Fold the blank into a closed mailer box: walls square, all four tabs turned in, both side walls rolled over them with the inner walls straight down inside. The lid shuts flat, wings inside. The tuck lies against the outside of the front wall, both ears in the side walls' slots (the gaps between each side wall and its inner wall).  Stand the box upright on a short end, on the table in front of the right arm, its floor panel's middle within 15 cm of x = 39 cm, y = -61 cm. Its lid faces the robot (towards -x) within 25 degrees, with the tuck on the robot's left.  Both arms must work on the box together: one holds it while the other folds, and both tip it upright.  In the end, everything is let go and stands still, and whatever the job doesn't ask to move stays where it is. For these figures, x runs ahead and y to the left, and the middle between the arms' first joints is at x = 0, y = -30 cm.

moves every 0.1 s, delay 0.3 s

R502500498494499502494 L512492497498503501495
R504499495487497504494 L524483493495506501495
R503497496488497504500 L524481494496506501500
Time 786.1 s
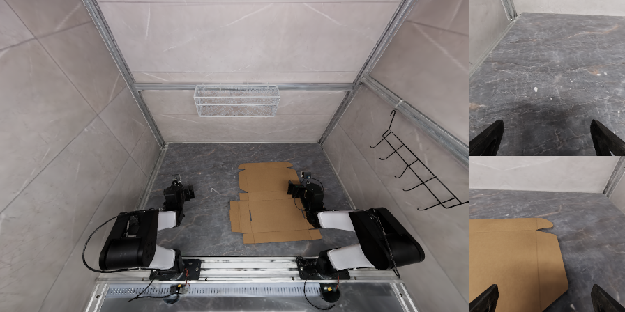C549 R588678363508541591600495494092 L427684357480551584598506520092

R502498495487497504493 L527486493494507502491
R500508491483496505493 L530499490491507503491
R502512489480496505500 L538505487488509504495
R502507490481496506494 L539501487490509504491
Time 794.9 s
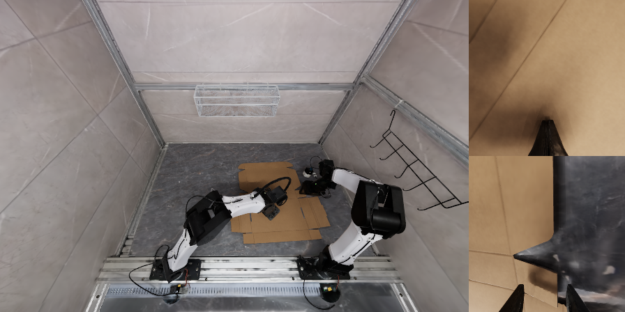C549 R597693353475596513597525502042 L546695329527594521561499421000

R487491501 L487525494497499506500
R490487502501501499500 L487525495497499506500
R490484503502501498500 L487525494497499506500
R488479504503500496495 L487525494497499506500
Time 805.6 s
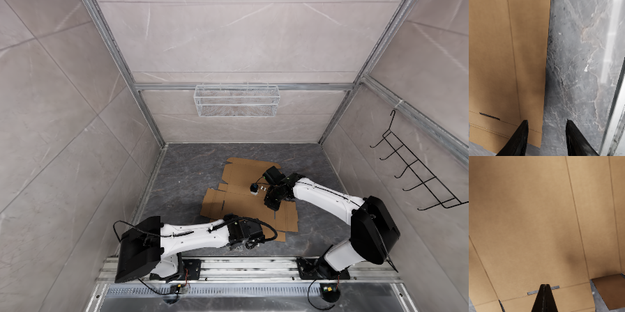C549 R540681332481598508539500592000 L502684298501597525488525404038

R491530498500494506500
R490526500500497506500
R489518502501498507500
R490514502501499507500
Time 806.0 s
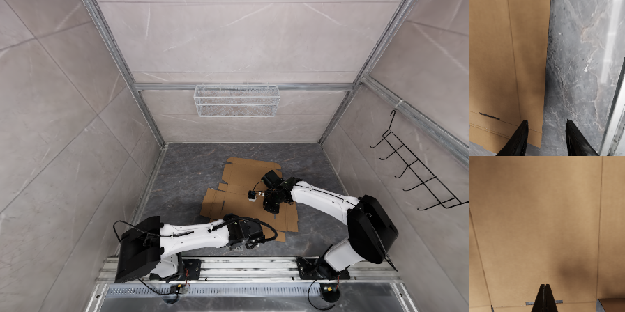C549 R538687329478597506524499597000 L502684298501597525488525404038

R490511501501499507500
R491511500500499506500
R492508498499499505500
R493507498499499505500
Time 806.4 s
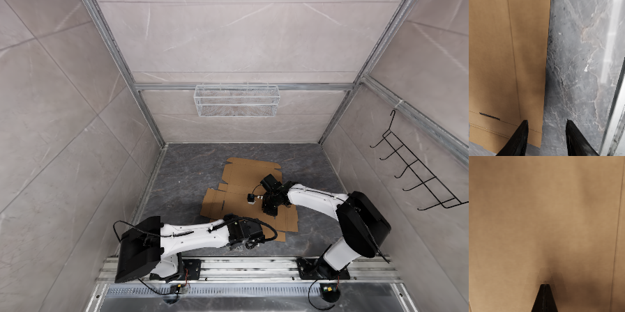C549 R538694329477597506523499597000 L502684298501597525488525404038

R493508497499499505500
R493511497499499505500
R493514497499499505500
R494514496498499504500
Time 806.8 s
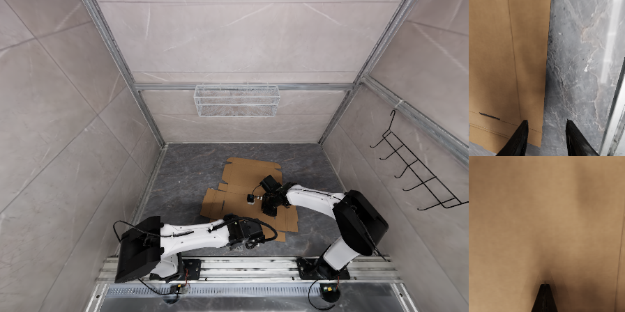C549 R537696330477597507523498597000 L502684298501597525488525404038

R495514496498499504500
R496514495498499503500
R497514494497499503500
R497514494497499503500
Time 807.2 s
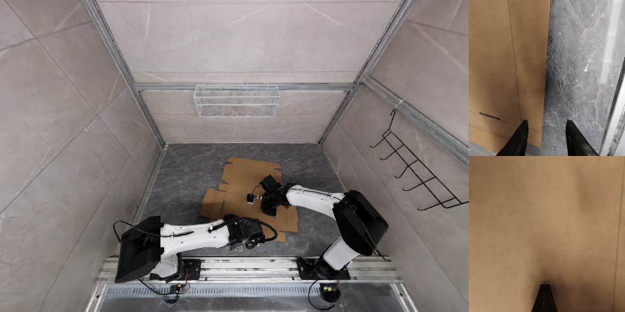C549 R536696330475597508522498597000 L502684298501597525488525404038

R498514494497499503500
R498514494497499503500
R498514494497499502500
R498514494497499502500
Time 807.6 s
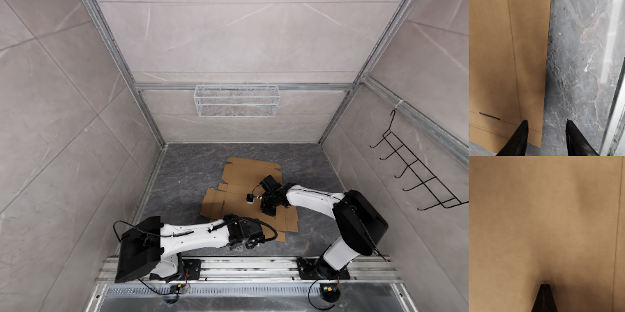C549 R536696331475596508522497597000 L502684298501597525488525404038

R499514493497500502500 L495508508500502500500
R499514493497500502500 L490515517500503500500
R499514493497500502500 L485521523500505500500
R499514493497500502500 L486521527501506499500
R499514493497500502500 L496517519501507498500
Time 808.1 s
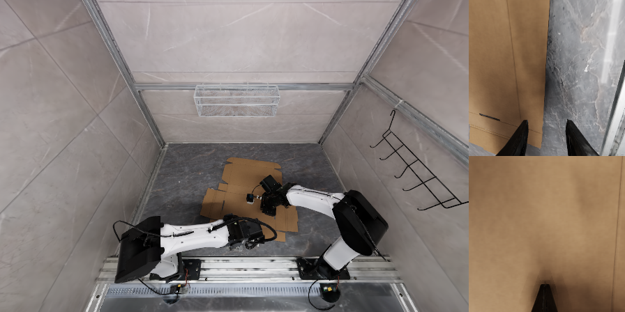C549 R536696331474596509522497597000 L501686298502597524487525404038

R499514494497500502500 L504512511501506498500
R499514493497500502500 L508509505501504497500
R498514493497500502500 L505510503
R499514493497500502500 L502510503
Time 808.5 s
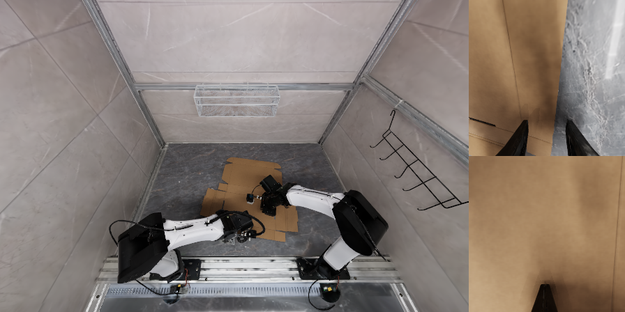C549 R536696331474596509522497597000 L495692305500597524484524404038

R499514493497500502500 L502508505
R498514494497500502500 L502506510
R499514494497500502500 L502504514
R499514493497500502500 L503499514
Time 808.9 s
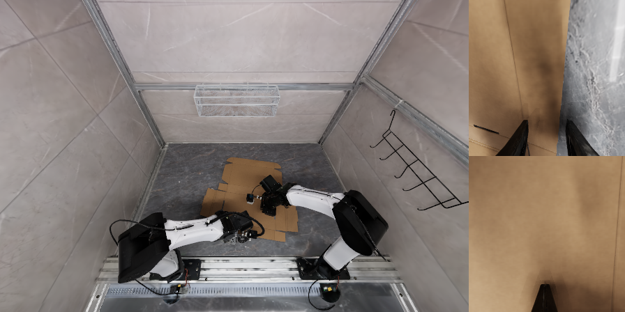C549 R536696331474596509522497597000 L497693305504597526482526405038

R499514493497500502500 L506494512
R499514493497500502500 L507490512499501501500
R499514493496500502500 L507486513
R499514492496499502500 L508484515497500500500
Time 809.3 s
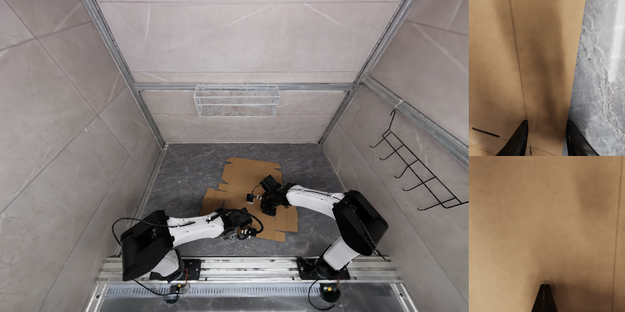C549 R536696331474596509522497597000 L496694307503597524482524405038

R500514492496500501500 L508484516496499500500
R500514491496500501500 L509485518495499500500
R501514491496500501500 L509487519495500500500
R501514490495500501500 L507491518493500501500
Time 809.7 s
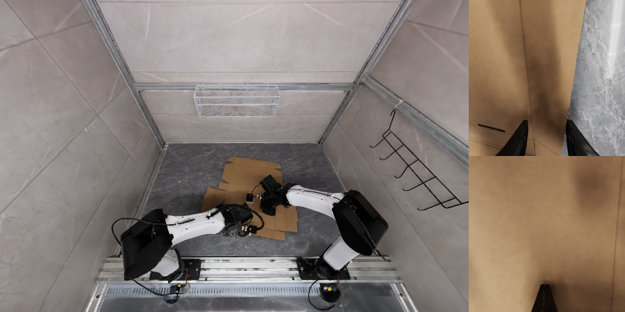C549 R535696331474596510522496597000 L496691309502598521481521404039

R501514490495500501500 L505495517491501502500
R501514490495500501500 L503499511490501503500
R501514490495500501500 L502501507491501503500
R501514490495500501500 L500503495493501502494
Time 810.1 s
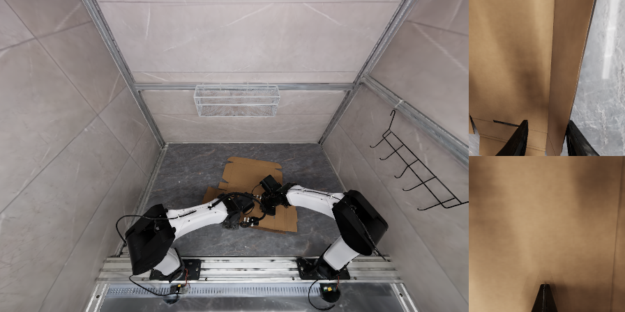C549 R535696332473596510522496597000 L499686315502599517482517403039

R501514490495500501500 L498504489495501502494
R501514490495500501500 L498505486496501501500
R501514490495500501500 L497508489497500501500
R501514490495499501500 L499509490
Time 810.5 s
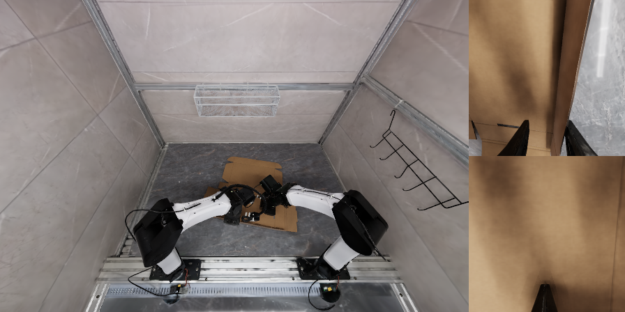C549 R535696332473596510522496597000 L499686318501599511482511402035

R501514490495500501500 L501508495
R501514490495500501500 L503508497
R501514490495500501500 L503509497
R501514490495500501500 L503507497495499500481
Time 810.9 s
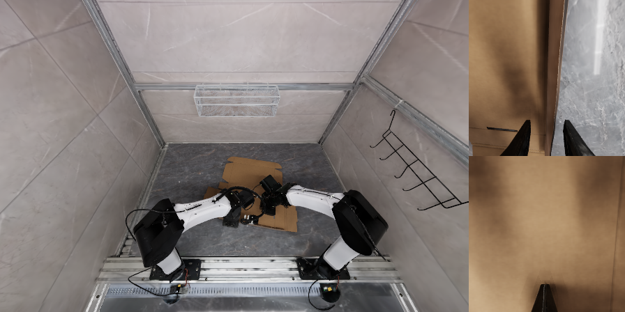C549 R535696332473596510522496597000 L498688315499600509481508402033

R501514490495500501500 L503506496490499501481
R501514490495500501500 L502505497490499502476
R501514490495500501500 L502503498492499502486
R501514490495500501500 L500502498495500501500
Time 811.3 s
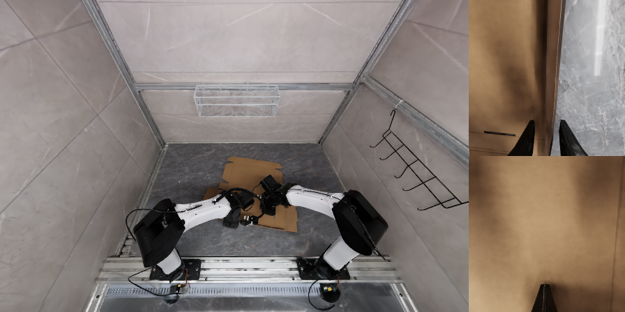C549 R535696332473596510522496597000 L498690315500600508481508402020

R502514490495500501500 L499502495495500501500
R502514490495500501500 L499502495495500501500
R502514490495500501500 L499502495495500501500
R502514490495500501500 L499502495495500501500
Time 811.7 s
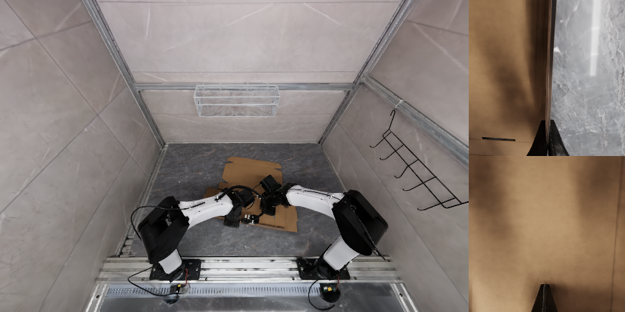C549 R535696332473596510522496597000 L499690315500600505481504402002

R502514490495500501500 L499502495496500501500
R502514490495500501500 L499502495497500501500
R502514490495500501500 L499502495
R502514490495500500500 L499502495
